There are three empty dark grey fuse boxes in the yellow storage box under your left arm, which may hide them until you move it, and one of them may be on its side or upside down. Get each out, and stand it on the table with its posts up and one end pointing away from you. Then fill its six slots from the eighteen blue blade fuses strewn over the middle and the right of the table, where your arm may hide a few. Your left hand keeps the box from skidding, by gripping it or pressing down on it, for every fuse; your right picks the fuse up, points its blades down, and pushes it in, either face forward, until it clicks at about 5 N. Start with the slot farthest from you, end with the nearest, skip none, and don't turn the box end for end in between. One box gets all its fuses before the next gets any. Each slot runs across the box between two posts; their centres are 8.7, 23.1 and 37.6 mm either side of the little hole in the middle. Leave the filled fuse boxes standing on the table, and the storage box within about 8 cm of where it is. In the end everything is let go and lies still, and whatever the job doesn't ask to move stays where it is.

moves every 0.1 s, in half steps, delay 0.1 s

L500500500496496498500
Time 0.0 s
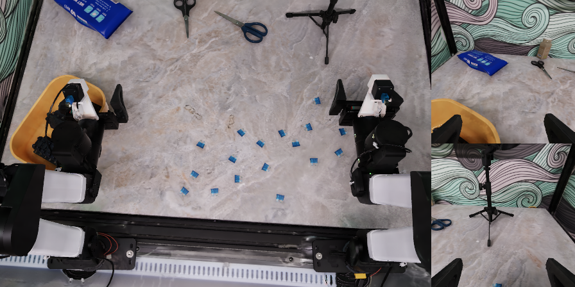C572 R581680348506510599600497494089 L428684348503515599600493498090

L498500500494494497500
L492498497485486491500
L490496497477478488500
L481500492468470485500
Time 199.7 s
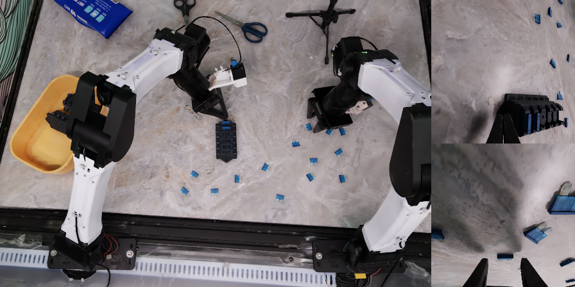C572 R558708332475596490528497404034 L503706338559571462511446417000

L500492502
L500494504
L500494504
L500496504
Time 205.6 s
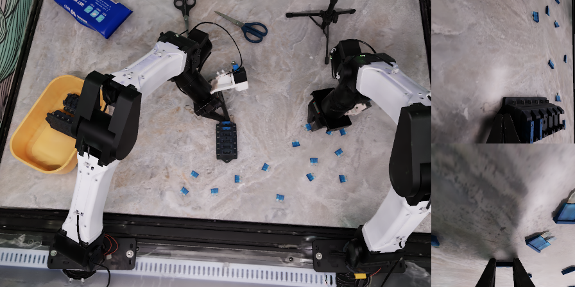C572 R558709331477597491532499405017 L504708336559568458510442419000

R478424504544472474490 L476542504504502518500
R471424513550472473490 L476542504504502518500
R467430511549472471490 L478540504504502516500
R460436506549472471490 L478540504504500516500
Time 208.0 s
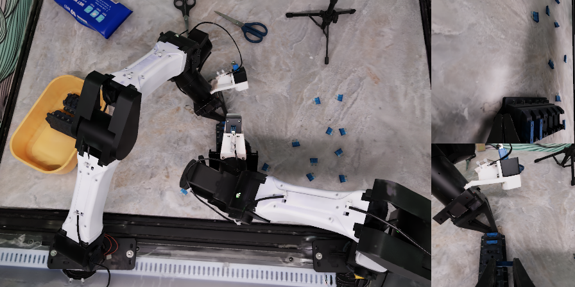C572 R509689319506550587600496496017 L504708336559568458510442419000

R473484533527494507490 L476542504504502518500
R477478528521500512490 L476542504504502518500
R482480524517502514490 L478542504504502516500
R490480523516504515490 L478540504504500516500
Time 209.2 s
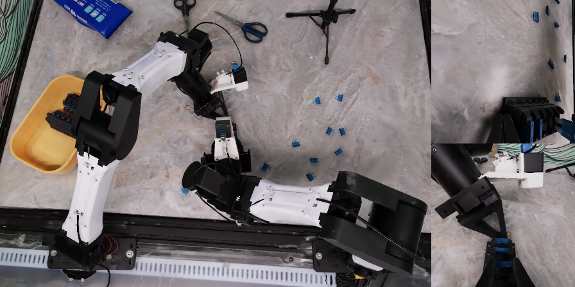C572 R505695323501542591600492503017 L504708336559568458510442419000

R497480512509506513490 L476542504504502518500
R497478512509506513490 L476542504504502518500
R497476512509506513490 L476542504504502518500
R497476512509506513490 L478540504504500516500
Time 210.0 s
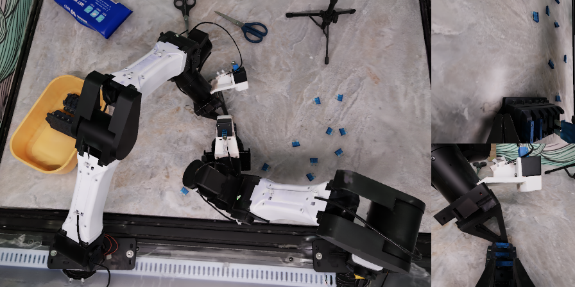C572 R505695325501539592600495501017 L504708336559568458510442419000

R498490502 L476542504504502518500
R500494500 L478542504504500516500
R500496500 L478540504504500516500
L478540504504500516500
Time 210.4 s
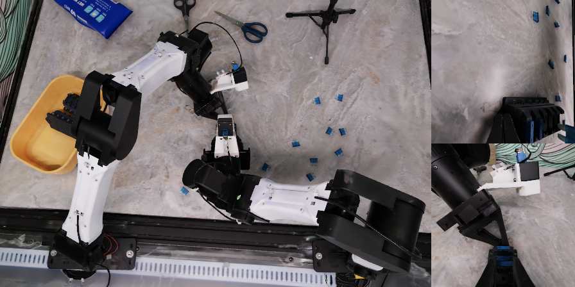C572 R504694325501538593600497500017 L504708336559568458510442419000

L478542504504502518500
L476542504504502518500
L476542504504502518500
L478542504504500516500
R500496500 L478540504504500516500
L478540504504502516500
L476542504504502518500
L476542504504502518500
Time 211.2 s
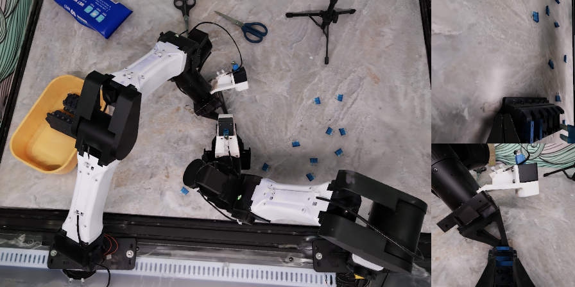C572 R505693325501537593600498500017 L504708336559568458510442419000

L476542504504502518500
L478540504504500516500
R498502498 L478540504504500516500
R498504498 L478540504504502516500
R498508498 L478542504504502518500
R498512498 L476542504504502518500
R498514498500502498490 L478542504504502518500
R496518498 L478540504504502516500
R496518498 L478540504504500516500
R496520498 L478540504504500516500
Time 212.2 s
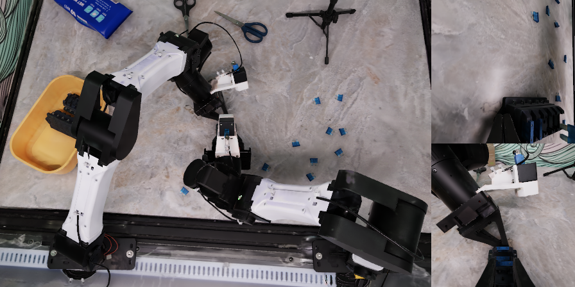C572 R505693325501537593600499500017 L504708336559568458510442419000

R496518498 L478542504504502516500
R496516498 L476542504504502518500
R496516498 L476542504504502518500
R496514498 L476542504504502518500
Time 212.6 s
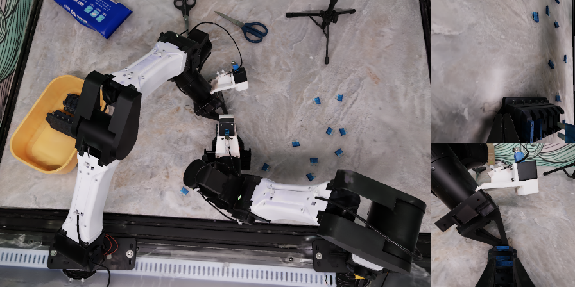C572 R505694325501538593600499499017 L504708336559568458510442419000

R496512500 L478542504504502516500
R496502500 L478540504504500516500
R496496502 L478540504504500516500
R494494501 L478542504504502518500
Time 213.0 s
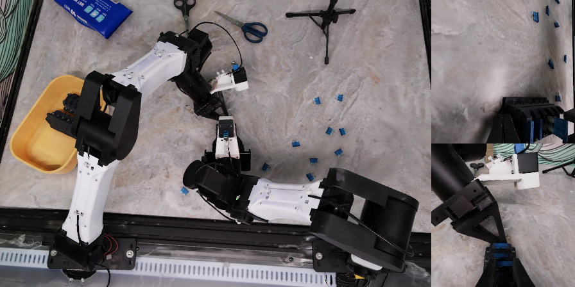C572 R505696325503538592600497499017 L504708336559568458510442419000

R496496500 L476542504504502518500
L476542504504502518500
L478540504504502516500
L478540504504500516500
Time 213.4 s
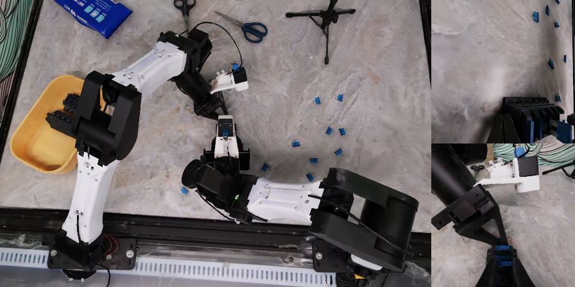C572 R505696325503537593600497498017 L504708336559568458510442419000

R498504496 L478540504504500516500
R495506494498498498490 L478542504504502518500
R498510496 L476542504504502518500
R500512496496498496490 L476542504504502518500
R502516498496498496490 L478540504504500516500
R502518498496498496490 L478540504504500516500
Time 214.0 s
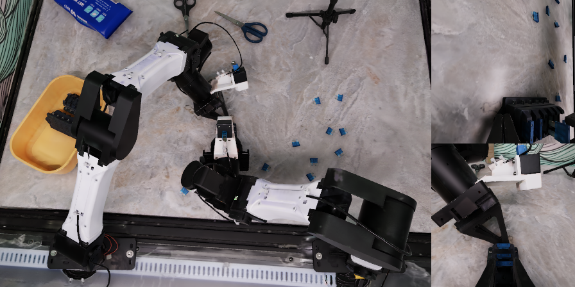C572 R504696325502538593600497499017 L504708336559568458510442419000

R500520498496498496490 L478540504504502516500
R500520498494496497490 L476542504504502518500
R500516498494496497490 L476542504504502518500
R498514498494496499490 L476542504504500518500
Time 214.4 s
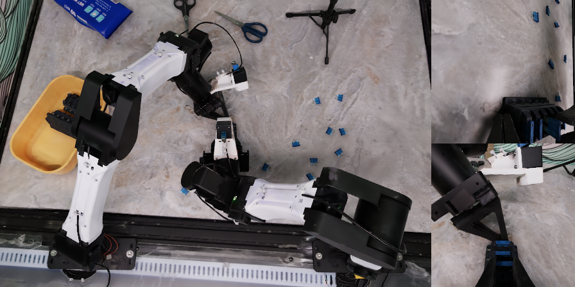C572 R505698325503538592600495499017 L504708336559568458510442419000

R498514498494496499490 L478540504504500516500
R498514498494496499490 L478540504504502516500
R498512498494496499490 L478542504504502516500
R498510498496496498490 L478542504504502518500
R498510498 L476542504504502518500
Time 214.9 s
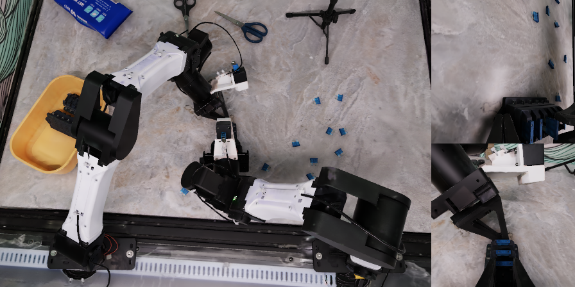C572 R504699325502539592600495499017 L504708336559568458510442419000

R500508498 L476542504504502518500
R502506498 L478540504504502516500
R502506498 L478540504504500516500
R502506498 L478540504504500516500
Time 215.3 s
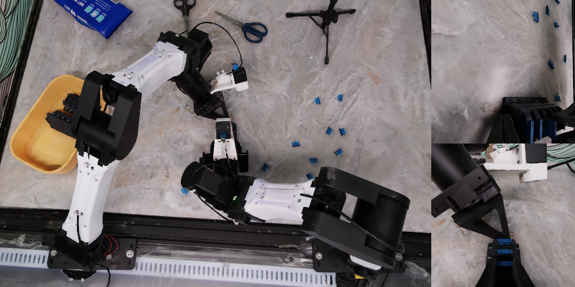C572 R504699325502540592600495500017 L504708336559568458510442419000

R502506498 L478542504504502516500
R502504498 L476542504504502518500
R502504498 L476542504504502518500
R502504498 L476542504504502518500
R502504498 L478540504504500516500
R504504498 L478540504504500516500
R504504498 L478542504504502516500
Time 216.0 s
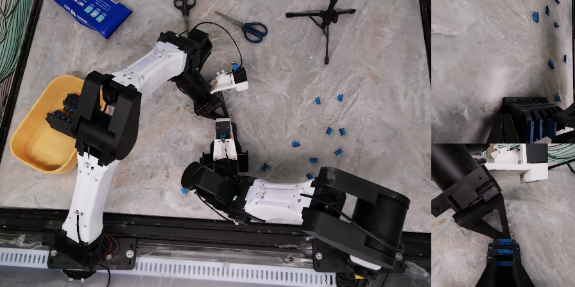C572 R504699325502539592600495500017 L504708336559568458510442419000

R504504500 L478542504504502518500
R502504500 L476542504504502518500
R502504498 L476542504504502518500
R502504498 L478542504504502516500
R502504498 L478540504504502516500
R502504500 L478540504504500516500
R502504498 L478542504504502518500
R502504498 L476542504504502518500
R502504498 L476542504504502518500
R502502502500502500504 L478542504504502516500
R502500504502504502500 L478540504504500516500
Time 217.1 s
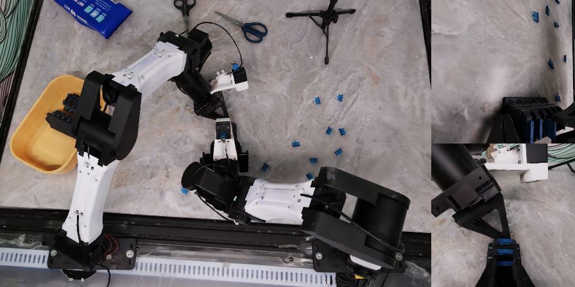C572 R504699325501539592600495500017 L504708336559568458510442419000

R503498506504504504514 L478540504504502516500
R501496508507506505500 L478542504504502516500
R499492508507506505508 L476542504504502518500
R495476511509506509500 L476542504504502518500
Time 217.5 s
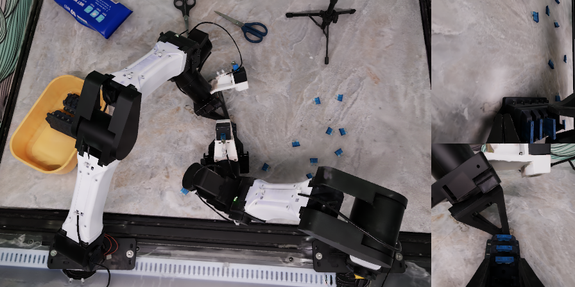C572 R504701324502541591600494501029 L504708336559568458510442419000

R495456511511506511500 L476542504504502518500
R495438511511506513500 L478542504504502516500
R497422508509506511500 L478540504504500516500
R501406508507506511500 L478540504504500516500
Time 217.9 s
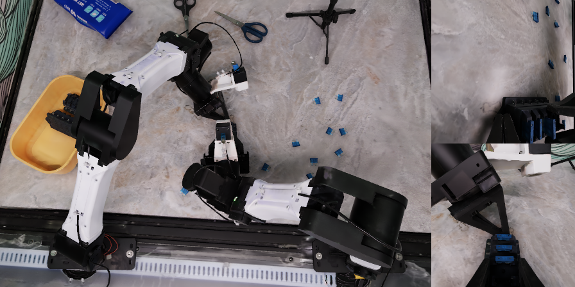C572 R505701324502541591600493501030 L504708336559568458510442419000

R519406504499508512500 L476542504504502518500
R536416500489508511500 L478540504504502516500
R556436498481508512500 L486512505507500509500
R566454495475508511500 L497482508508500501500
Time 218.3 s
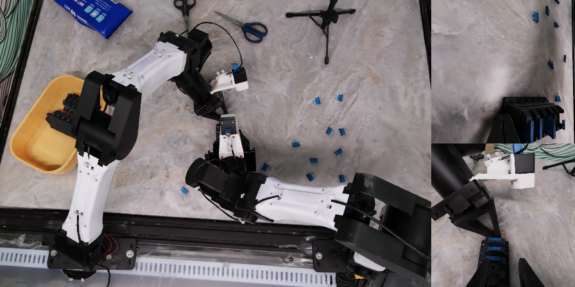C572 R509693323502547588600492502030 L504708336559568458510442420000

R565466490473508511500 L505456510512500495500
R575476483467506507500 L501450512513500493500
R582480478465506508500 L499444514517500492500
R569480483471506507500 L500444516517500492500
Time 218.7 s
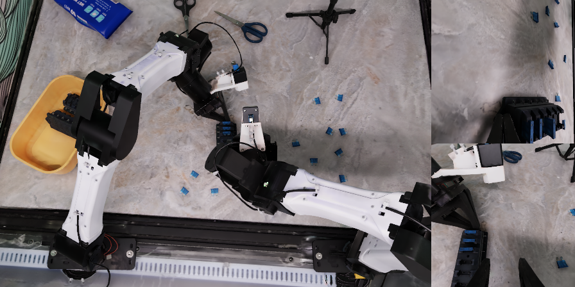C572 R520690320504563578600493501030 L504708336559568458510442419000

R567480483467504507500 L496424522523500490500
R566482481462502506500 L495410529529500487500
R557478490456502504500 L488404523533502493500
R540470496456500506500 L481404514536502498500
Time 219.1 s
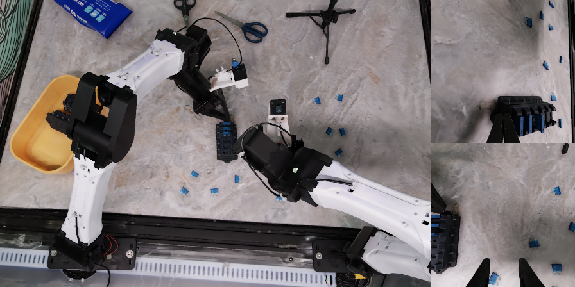C572 R534691317507579561600493498029 L504703337561569461508445417000

R515468505456498506500 L472420499543502510500
R509476507454496505500 L467436487548500519500
R509486505452496501500 L466450481553500525500
R511486505452496501500 L474454484557500527500
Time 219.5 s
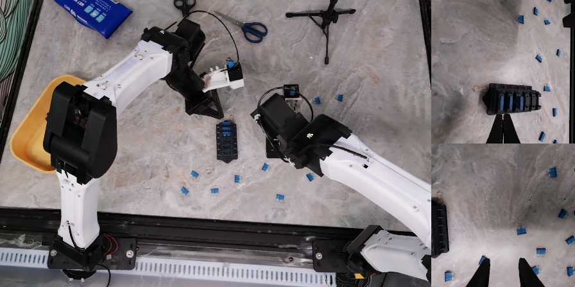C572 R538689317506593537600494498029 L500695334556577470510458410000

R511482505452496503500 L481462486559500526500
R513480505454494503500 L481468490561498526500
R510482503462494502500 L479470492561496528500
R510482501470494501500 L479468494563494526500
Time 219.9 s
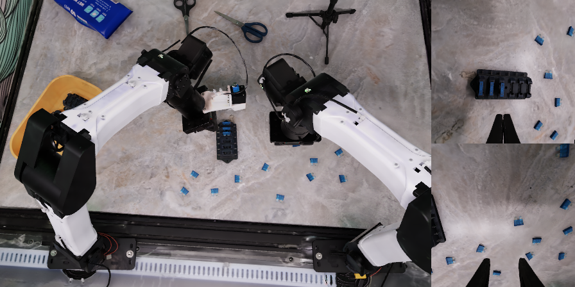C572 R540689318506599510600495499029 L496693325542590486510480402000

R506482499484496502500 L480464496563492526500
R505482506 L480464498563492524500
R501482510 L490466499563492524500
R500482518508498499500 L496472496563490524500
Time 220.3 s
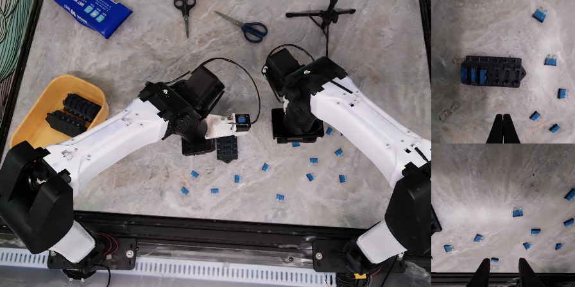C572 R541689316505600496600495501029 L494693317527596506507504400000

R500482522510498499500 L509480491564490522500
R500482524510498499500 L517484488564488520500
R500486522510500499500 L523482488564488518500
R506492516508500497500 L527480491564486516500
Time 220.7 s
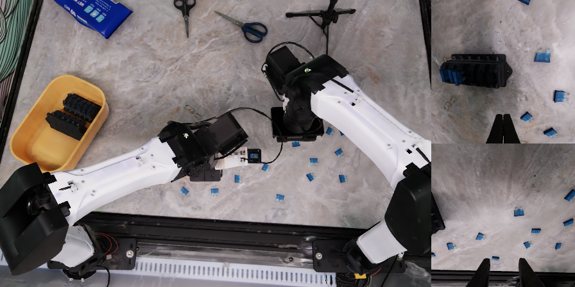C572 R540688316504600497600496502029 L496696308511595527499528404000

R505496510 L526488499559484512500
R505498506 L521500506553484511500
R500498504 L508494519541484504500
R498498504 L507492531530484497500
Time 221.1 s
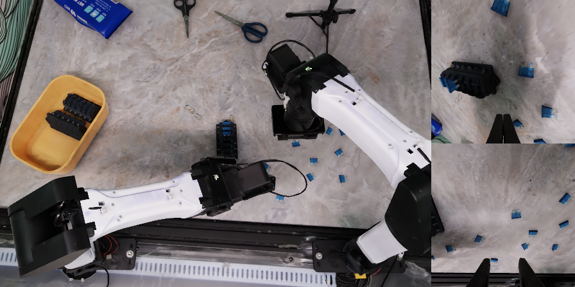C572 R541687317506600499600494502029 L500699302501588547493547412000

R498498504 L510490537523486492500
R498498502 L513494535519490492500
R498498502 L513496533517492492500
L513492533515492490500
